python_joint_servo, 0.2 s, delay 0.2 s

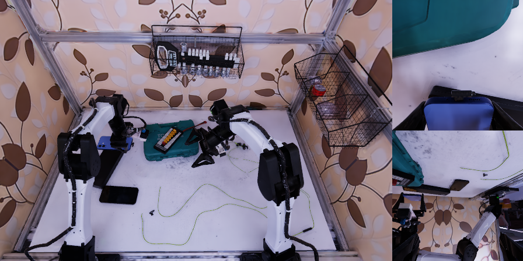R joints 21 115 100 -67 -50 100, 333 -37 189, -21 75 -63, -97 -26 1, 92. L joints -5 136 122 -76 4 89, 465 253 75, 2 -6 -100, -100 6 -2, 71. Camera -145 -45 895, 64 -1 -77, -1 -100 1
right.servo_j([0.367, 2.010, 1.741, -1.175, -0.877, 1.748])
right.gripper.move(0.092)
left.servo_j([-0.088, 2.366, 2.128, -1.319, 0.071, 1.546])
left.gripper.move(0.071)

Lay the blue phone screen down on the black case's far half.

right.gripper.move(0.093)
left.servo_j([-0.069, 2.398, 2.119, -1.323, 0.081, 1.595])
left.gripper.move(0.050)
